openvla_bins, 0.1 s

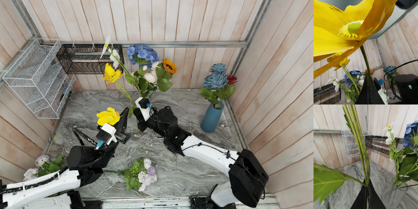R -99 26 730, -79 -44 43, 61 -62 49, 4. L -99 22 545, 48 -88 -4, 87 48 -7, 0. Camera 901, 0 -63 -77

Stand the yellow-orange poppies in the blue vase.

128 128 128 128 128 127 0 128 128 128 128 128 128 0
